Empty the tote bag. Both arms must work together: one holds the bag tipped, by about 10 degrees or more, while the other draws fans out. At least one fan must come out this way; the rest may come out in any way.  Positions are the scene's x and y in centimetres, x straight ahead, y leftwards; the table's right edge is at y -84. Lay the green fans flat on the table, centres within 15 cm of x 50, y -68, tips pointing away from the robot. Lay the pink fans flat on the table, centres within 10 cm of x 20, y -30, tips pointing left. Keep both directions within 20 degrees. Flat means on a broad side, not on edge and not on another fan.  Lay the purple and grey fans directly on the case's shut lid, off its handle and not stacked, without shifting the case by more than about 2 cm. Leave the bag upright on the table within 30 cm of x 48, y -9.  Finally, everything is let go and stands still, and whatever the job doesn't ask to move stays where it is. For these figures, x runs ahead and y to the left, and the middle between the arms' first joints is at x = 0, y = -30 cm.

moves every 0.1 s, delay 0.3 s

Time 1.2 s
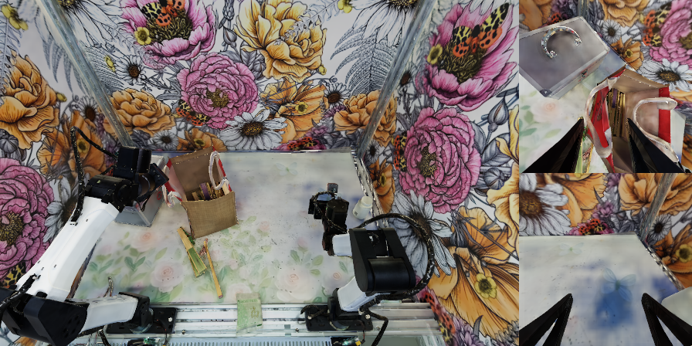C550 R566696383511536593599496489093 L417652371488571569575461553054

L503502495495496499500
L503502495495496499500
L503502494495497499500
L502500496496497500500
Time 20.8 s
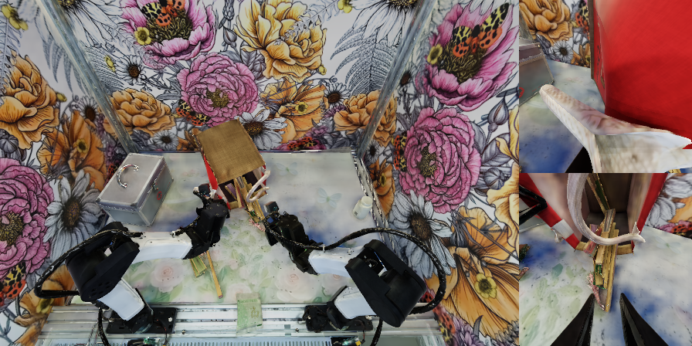C550 R508697360454545577585497553034 L460683378492527596598484513010

L501501500497497514492
L499504500497497512492
L497508499497497510492
L495511498498497508492
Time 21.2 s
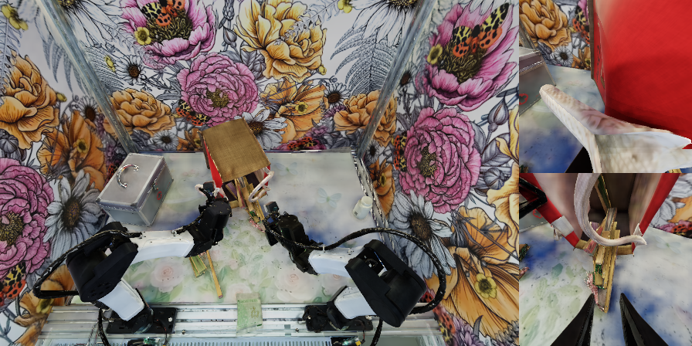C550 R508697360455545577585497553034 L462680378490526596599491513010

L495513498498498508492
L495512498498498507492
L496512498498498507492
L496512498498498506492
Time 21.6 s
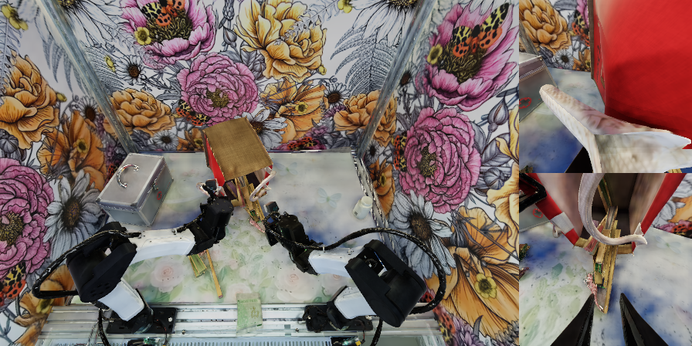C550 R508697360455545577585497553034 L463679379489526596599494513010

L497511499498499505492
L498507499
L498503499
L498503499
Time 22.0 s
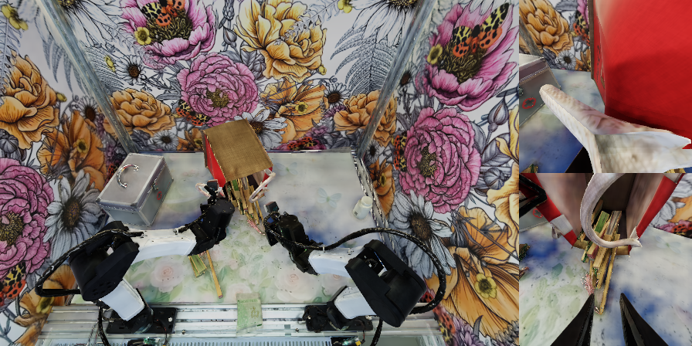C550 R508697360455545577585497553034 L462680378487527595599499514010

L499503499
L499503499
L499503499
L499502499
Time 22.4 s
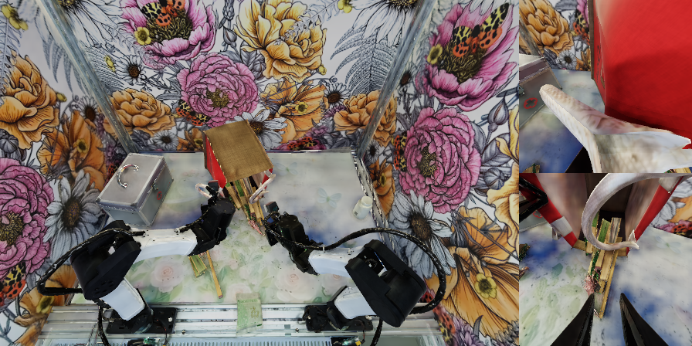C550 R508697360455545577585497553034 L462681378486527595599501514010

L500502499
hold
hold
hold
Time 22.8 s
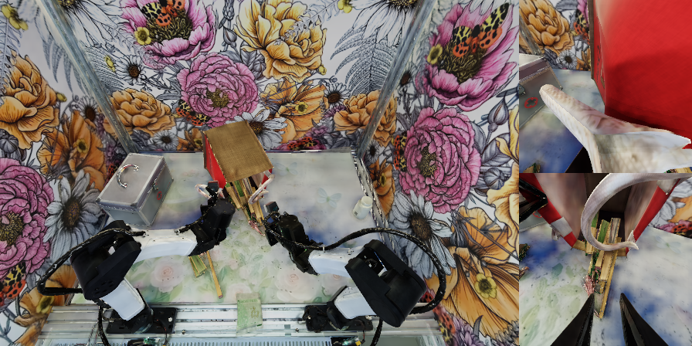C550 R508697360455545577585497553034 L462681378486527595599501515010

R490501505499500499500
R480503509498501499500
R471502514498502499500
R469497518499504500500
R473495519500505500500
R479497517499506500500
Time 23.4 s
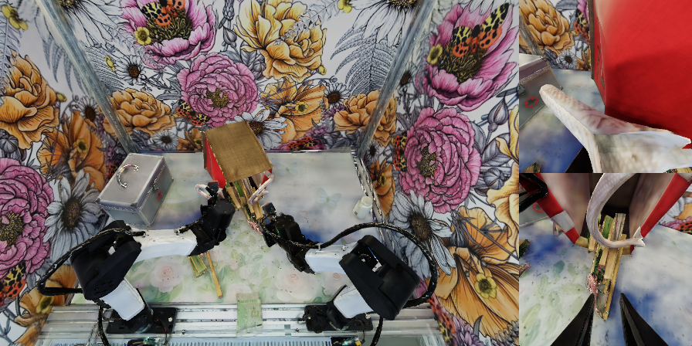C550 R504700360454549574584496555034 L462681378486527595599501515010

R485499514499505499500
R492499510499505499500
R493499509499504499500
R493498509499504499500
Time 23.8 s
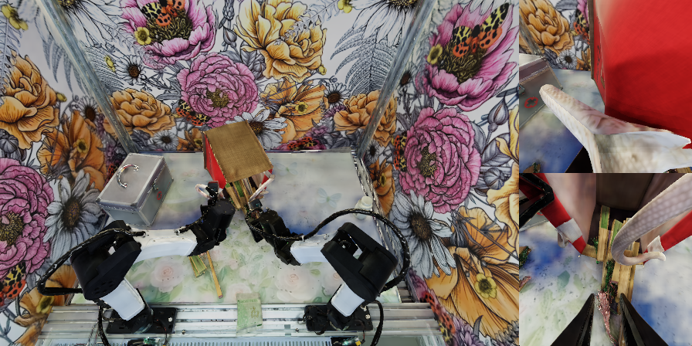C550 R494700364454549574584496554034 L462681378486527595599501515010

R491498509499504500500
R491497509499504500500
R492498508499504500500
R493498508499503499500
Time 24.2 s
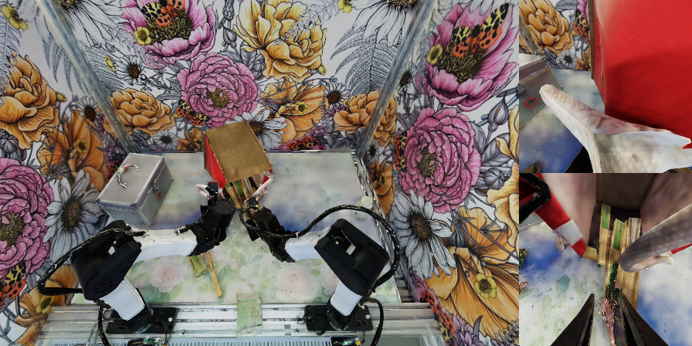C550 R491701366456551574585496553034 L462681378486527595599501515010

R494498508499503499500
R496498507500503499500
R498498506500503500500
R499498504
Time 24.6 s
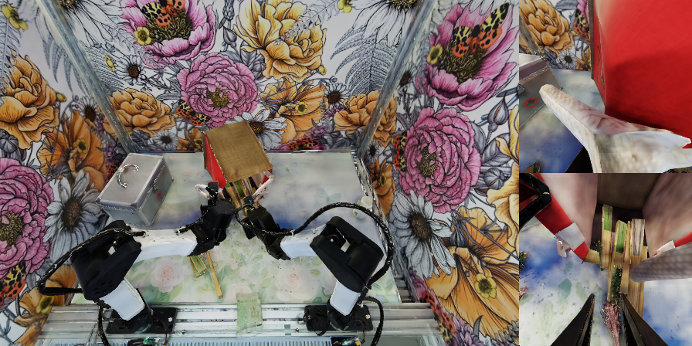C550 R489701367457551574585496552034 L462681378486527595599501515010

R500497505
R500496505
R500496505
R499497504
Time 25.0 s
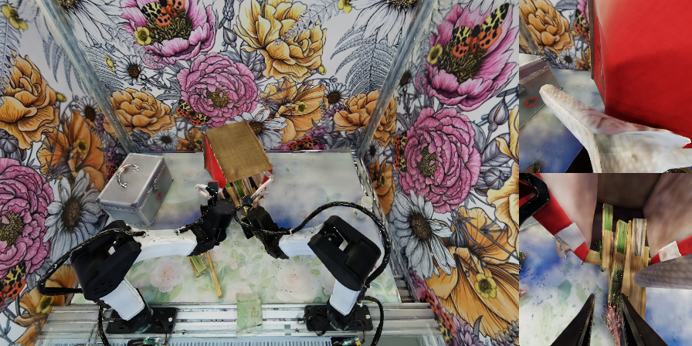C550 R488702368458552574585496552034 L462681378486527595599501515010

R500498503
hold
hold
hold
hold
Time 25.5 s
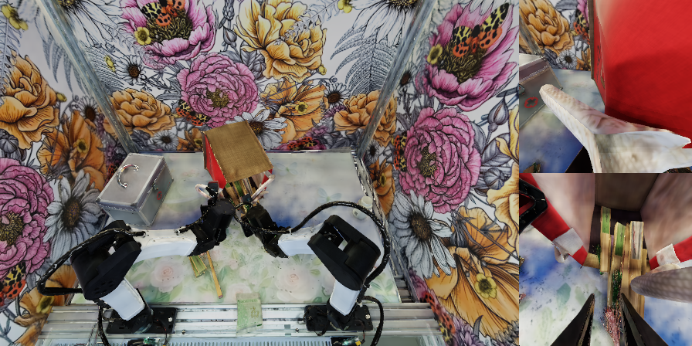C550 R488701369459551575586496550034 L462681378486527595599501515010

hold
R494504505498500499487
R488509510495500498487
R484513514493501498480
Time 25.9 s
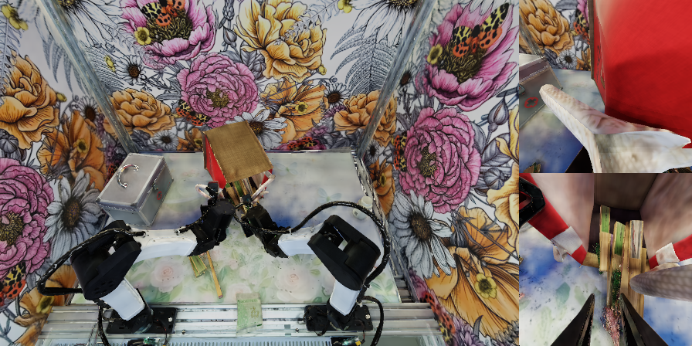C550 R488701369459552575587496550034 L462681378486527595599501515010

R485516513492501497487
R492514507493500498494
R496516504494500498500
R497517502495499498500
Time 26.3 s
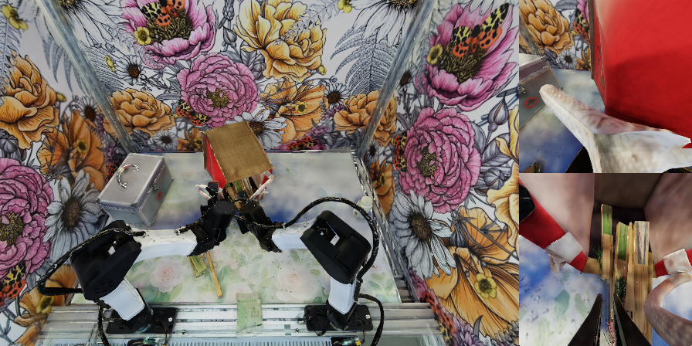C550 R484703373461555574587496549011 L462682378486527595599501515010

R496515502496499499500
R496513502497499500500
R497510501
R496509502
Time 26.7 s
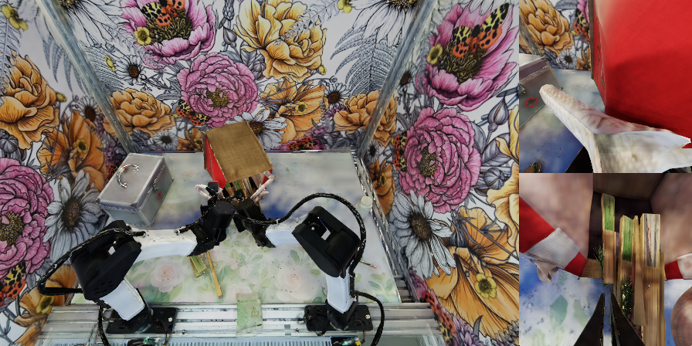C550 R481707375463559572587496548008 L462682378486527595599501515010

R496508502
R495503502500498502500
R495499502501498503500
R497496503501498503511
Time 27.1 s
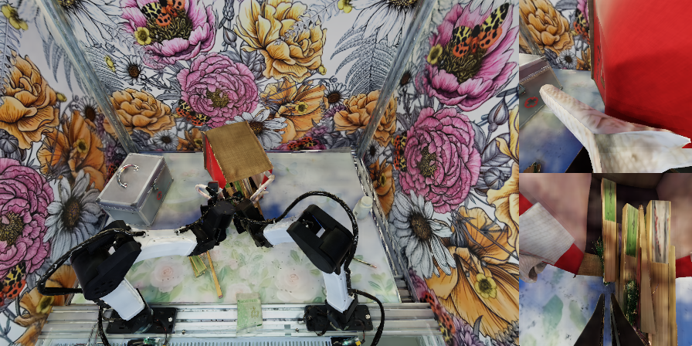C550 R481712375464562570587496548008 L462682378486527595599501515010

R498496504501498503511
R500496504501498503523
R501496505501498503518
R501497504501499502510
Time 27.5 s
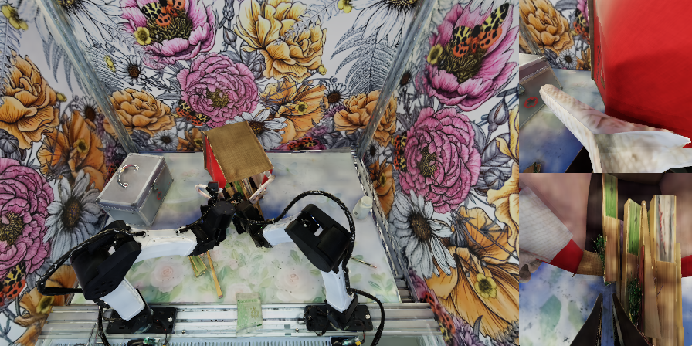C550 R481713375464562570587496548015 L462682378486527595599501515010

R501497503
R501498502
R501498502
R501498502
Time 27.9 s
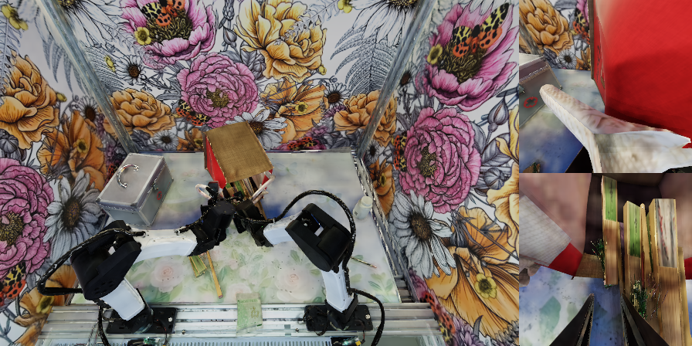C550 R481712376463562570587497549035 L462682378486527595599501514010

R501498501
hold
hold
hold
hold
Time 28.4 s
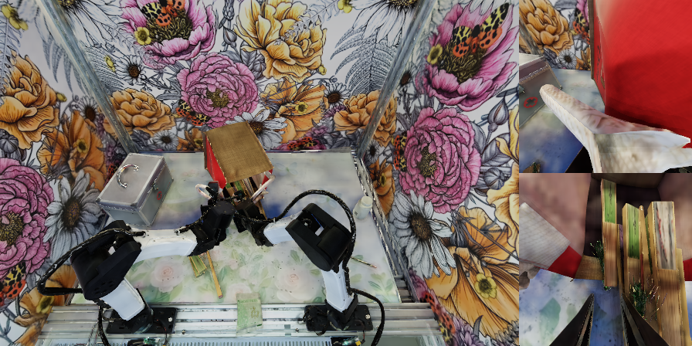C550 R481712376462561570587498549035 L462682378486527595599501514010

R501501498
hold
hold
hold
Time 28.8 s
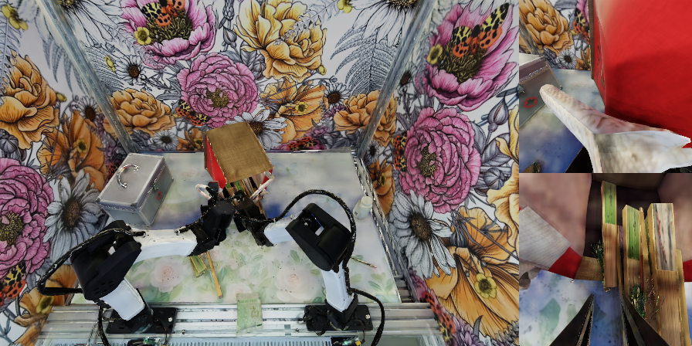C550 R481712377462560570587498549035 L462682378486527595599501514010

R500498502499500501500
R499496505498500503500
R499494508498500504500
R498492510497500505500
R497491514498501505496
R497490518498502505500
R497491521499503504500
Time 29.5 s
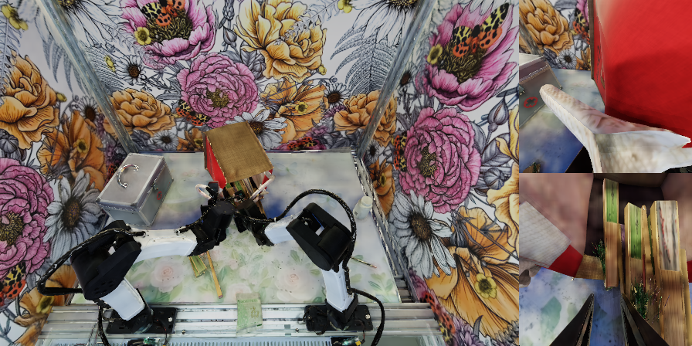C550 R481712376460561568586500551035 L462682378486527595599501514010

R498494523499504502500
R501497521500505501500 L498502500
R503499521500506501500 L498503500
R504500521500506501500 L498502500
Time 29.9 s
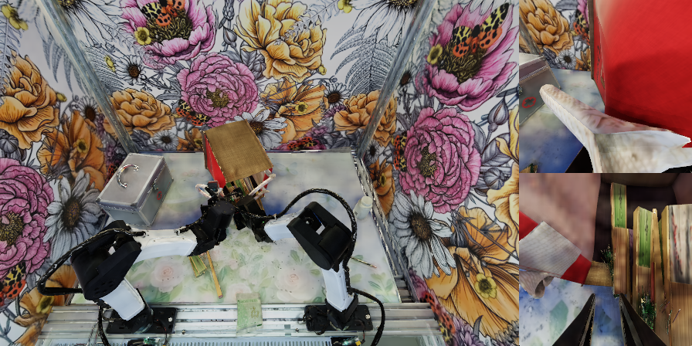C550 R478710378455561566584504554032 L462681378486526596599499514010

R504500522499506501500 L498502500
R505500522500506500500 L499502500
R507501521501507500500
R509502521501508500500 L502501499
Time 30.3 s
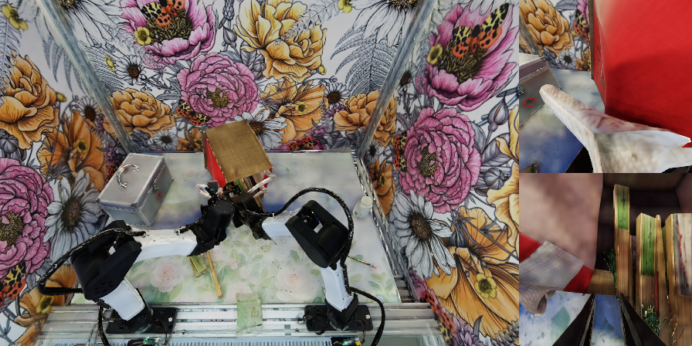C550 R476710379454561565583505555032 L462681378486526595599500515010

R510503522501508500500 L503501499
R510504522502508501500 L503500499
R510503522502508500500 L503499499
R511502522502509500500 L503499499
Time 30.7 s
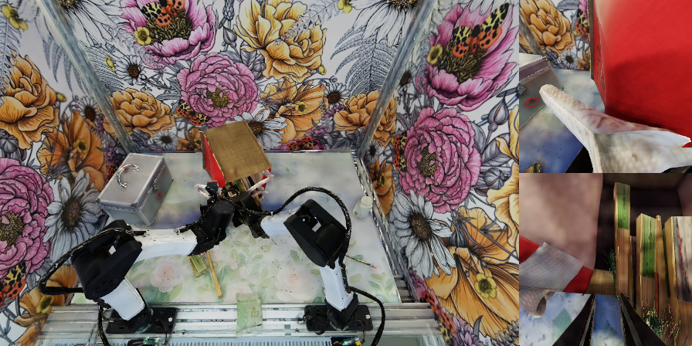C550 R475710380453562563583505556032 L461682378484527595599501516010

R512501522502509500495 L504498499
R512501522502509500495 L504498499
R512501521502509500492 L504498499
R513501521502509500492 L504498499
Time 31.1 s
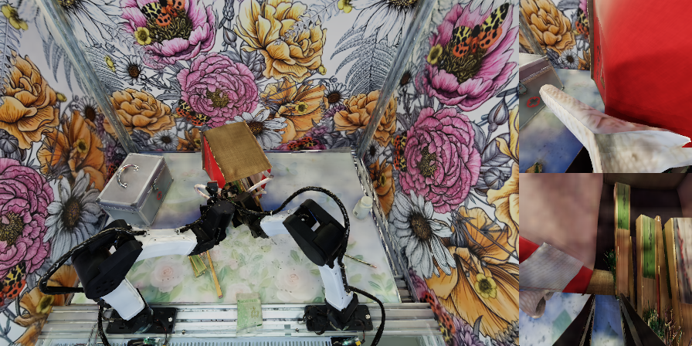C550 R474711380453562563582506556031 L461682379484527595599502516010

R513501521502509500492 L504498499
R513501521502509500492 L504498499
R513501520502509500492 L504498499
R514501519502509500493 L504497499
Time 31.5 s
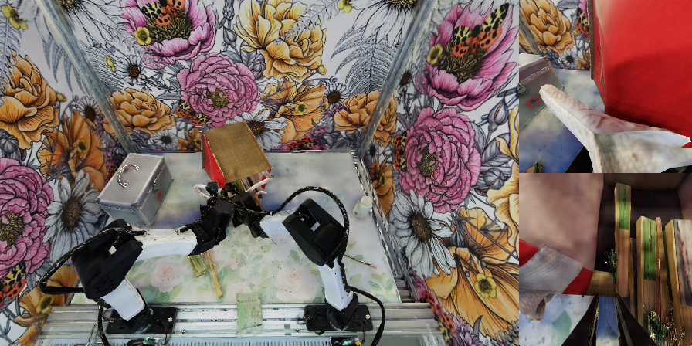C550 R474711380453562563582506556020 L461682379484527595599502516010

R514502519502509500494 L504497499
R514502518501509500495 L504497499
R514502518501509500495 L504497499
R514502518501509499495 L503497499
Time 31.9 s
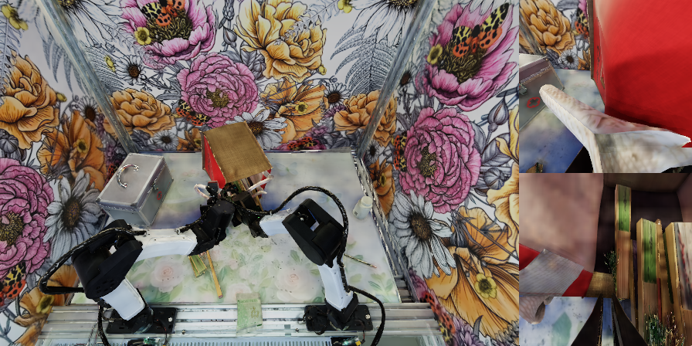C550 R473711380452561563582506557009 L461682379484527595599503516010

R514502517501509499500 L503497499
R514503515501508499500 L500497500
R511503511500507499500 L496496501501498498492
R505502506500504500506 L493495502502496498492
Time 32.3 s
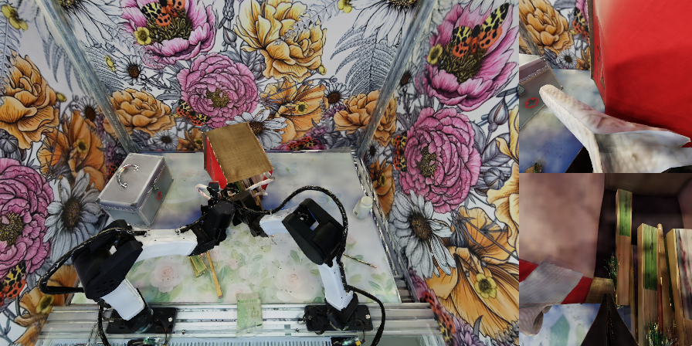C550 R474710382453561564583506556000 L462683378486528595599503513010

R493500497 L495495502502497497492
R487498493500496501500 L497494502502498497492
R487498492500495501500 L499494501502499497492
R491499494499496501500 L500494501502499498492
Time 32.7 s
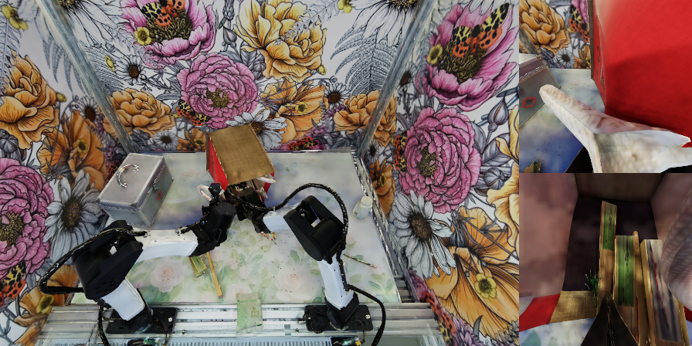C550 R481712388462561570589504546000 L463683377487529595599504512010

R495500496 L500494501
R498500498 L501495501
R499500498 L501495501
L501495501
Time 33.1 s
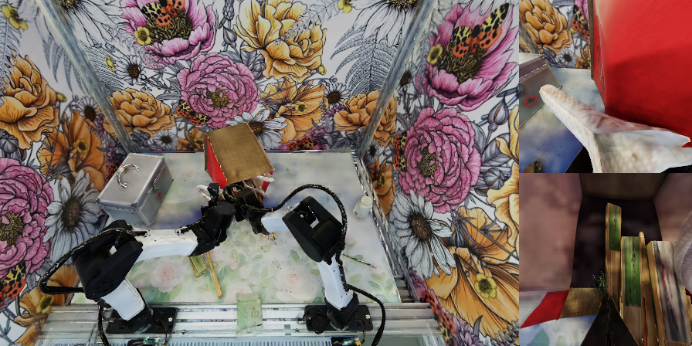C550 R479711387460560569588504547000 L462683378486528595599503514010

L501495501
L501496501
L502497501
L502497501
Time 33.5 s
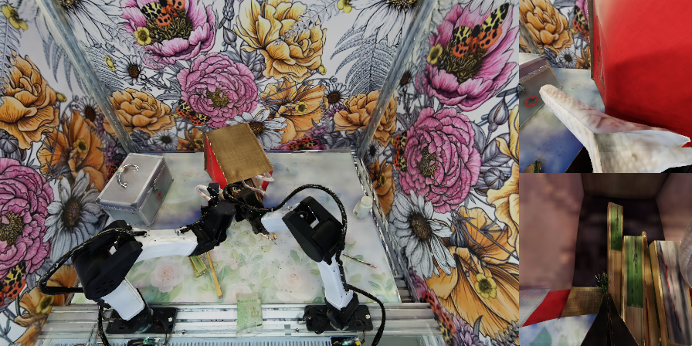C550 R478711386459560568587505548000 L462683378486528595599502514010

L501497501
L501497501
L502497501
L501498501
L501498501
L501498501
L501498500
L501498500
L501498500
L501498500
L501498500
L501498500
R502493496500500500490 L501498500
R504486493 L501498500
R511481484 L501498500
R518479476
R522479470 L497511498499500500492
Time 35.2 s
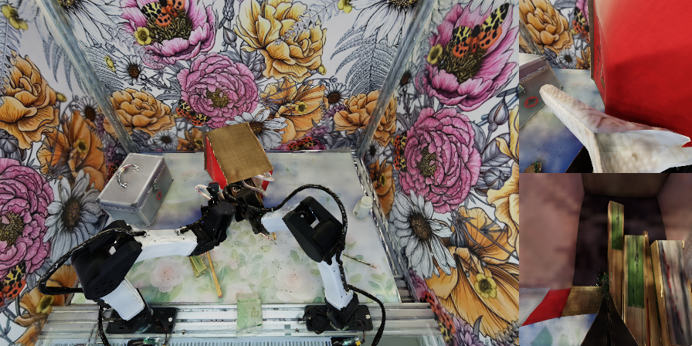C550 R478711386459561568587505548000 L462682378486527595599502514010

R522479468503500501500 L495517497499500499492
R522484468503501501514 L493522496500500497492
R521488470504502500513 L492527495500500496492
R514492481504503500510 L494524497
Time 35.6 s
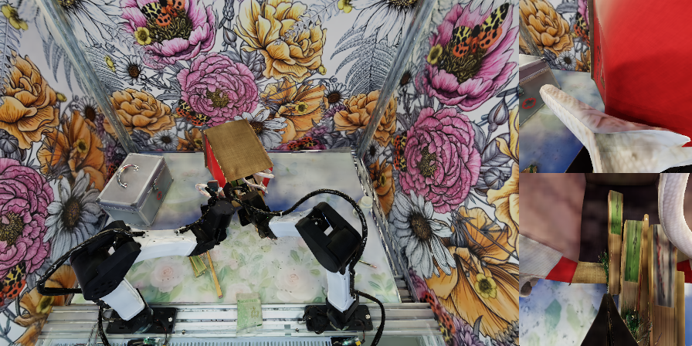C550 R485706378460563566587504549000 L462680378487525596599498514010

R514495486505504499523 L496525498499501497492
R514496489505505499523 L497526498499501498492
R516496488505506499513 L496528498498501498492
R512492493506505500500 L497528498497501500492
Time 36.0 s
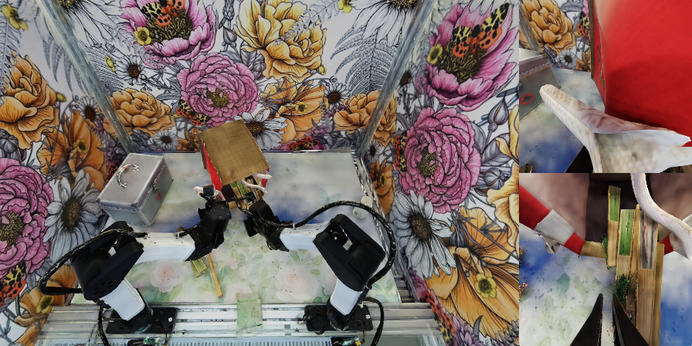C550 R491705367459563566586503550017 L461682377487522597599492515010

R506490500506505502500 L496528498497501499492
R503491504505504502500 L496529497498502499492
R501491506505504502500 L495531497498502499492
R500490505505503503500 L497528497497502500492
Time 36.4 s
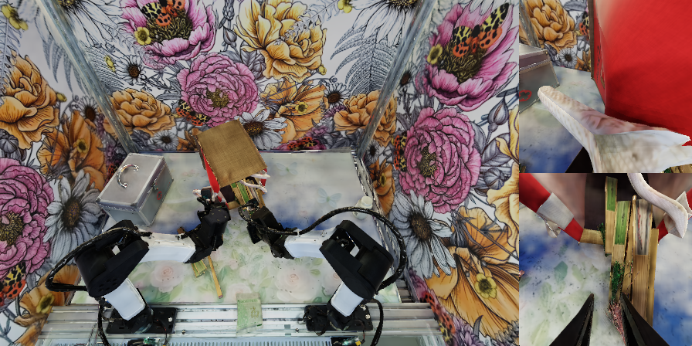C550 R495706362462564567587500549035 L460684377487520597598488515010

R500491505505503503500 L498527498496502500492
R500491505505503503500 L498527497496503501492
R500491505504503503500 L497532496496503501492
R499492504503502502500 L496533496495503502492
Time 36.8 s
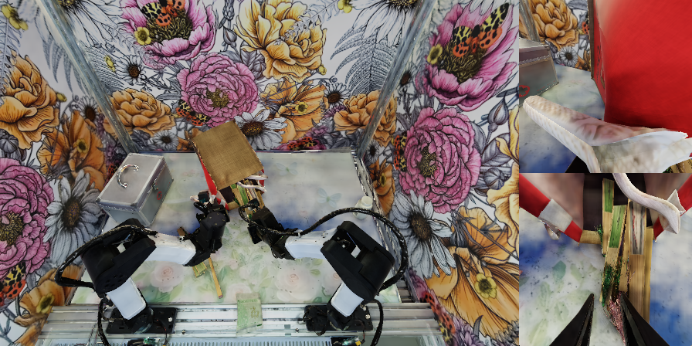C550 R496706362463564567588499548035 L458686376487517598597483516010

R499494502 L498530497495503502492
R499497501 L500526497495504503492
L501525497494504504492
L500526497493504505492
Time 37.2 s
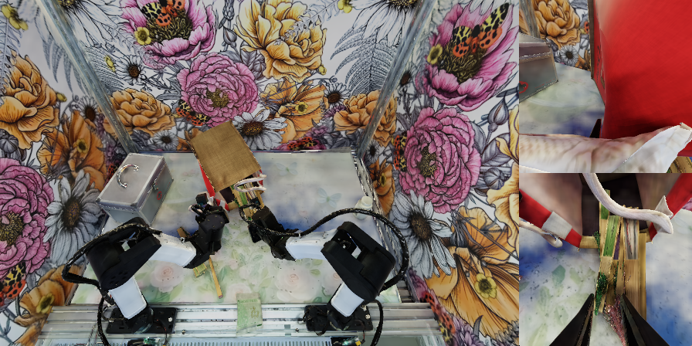C550 R496704363464561570589499546035 L457688376487516598596479516010

L500527497493504506492
L500527497493504506492
L501525497493504506492
L501518497494503505492
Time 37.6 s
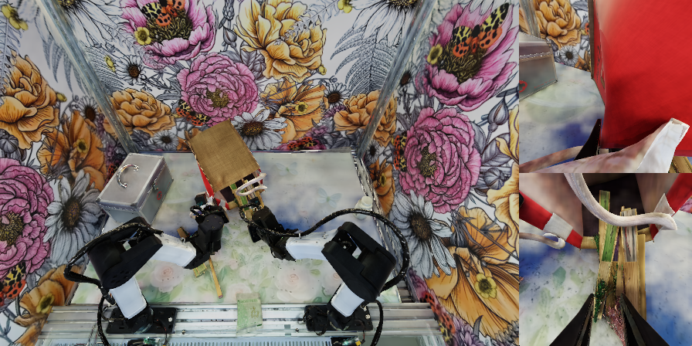C550 R496704363464561571589499546035 L457687376488515598596477516010

L502510498496502503492
L501510498496502504492
L501509498496501504492
L501509498497501504492
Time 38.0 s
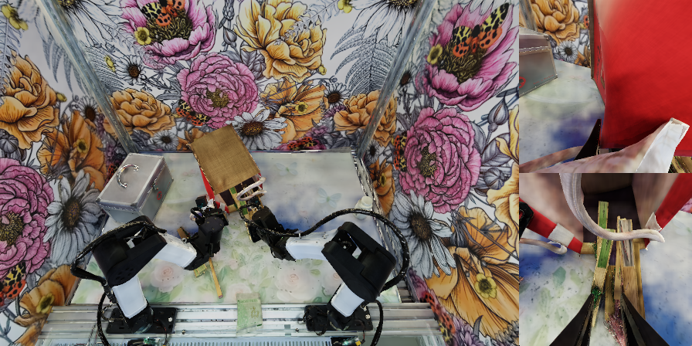C550 R496704363464561571589499546035 L457691376489517598597479515010

L501509498497501504492
L500508499497501504492
L499508499497501504492
L499508499497501504492
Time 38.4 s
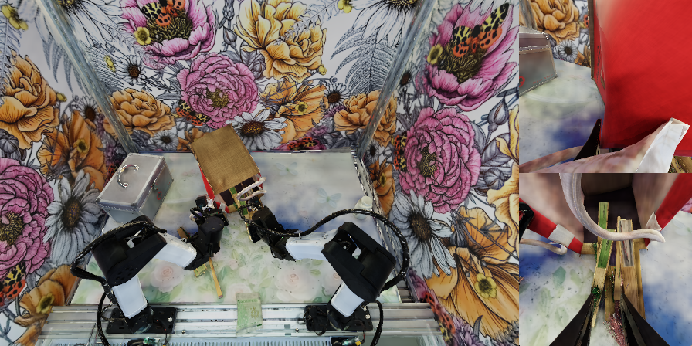C550 R496704363464561571589499546035 L457692376489518598596478515010

L500508499497501504492
L500507498497501504492
L500507499497501504492
L500507499497501504492
L500507499497501504492
L500507499497501504492
L500506499498501503492
L500505499498501503492
L500505499498501503492
R500501488497503499500 L500505499498501503492
R500501476493507497500 L500505499498501503492
R501500469491510496500 L500505499498501503492
R505499472491512496500 L500505499498501503492
R511502478491514495500 L500505499498501503492
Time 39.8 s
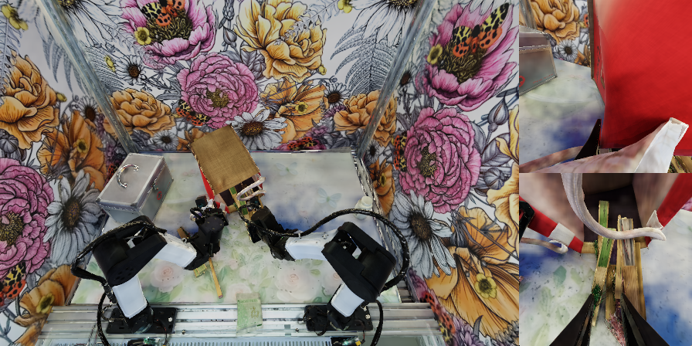C550 R495704361464562570589500546035 L457692376489518598596478515010

R515506486493512495500 L500505499498501503492
R514506488495510495505 L500505499498501503492
R513504489496509496505 L500505499498501503492
R510501490497508496500 L500505499498501503492
